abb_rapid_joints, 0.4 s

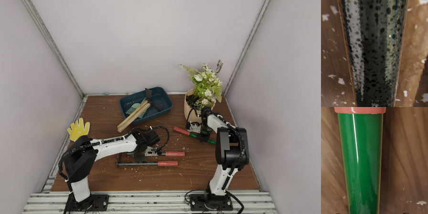R joints -1 105 68 -47 3 -67, 348 -324 27, 12 -5 -99, 90 -42 13, 50. L joints -54 108 72 -52 -15 36, 238 59 35, 22 14 -96, -97 1 -23, 21. Camera -127 -70 883, 65 1 -76, 0 -100 -1
T_ROB_R: MoveAbsJ [-1.5,104.8,68.0,-47.1,3.0,-67.3], vmax, fine, tool0;
T_ROB_R: g_MoveTo 49.8;
T_ROB_L: MoveAbsJ [-53.6,107.8,71.9,-52.5,-15.0,36.2], vmax, fine, tool0;
T_ROB_L: g_MoveTo 21.4;

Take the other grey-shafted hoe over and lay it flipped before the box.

T_ROB_R: MoveAbsJ [-1.4,104.8,68.0,-47.5,3.2,-67.2], vmax, fine, tool0;
T_ROB_R: g_MoveTo 50.2;
T_ROB_L: MoveAbsJ [-53.4,107.8,71.9,-52.5,-15.4,36.1], vmax, fine, tool0;
T_ROB_L: g_MoveTo 0.0;
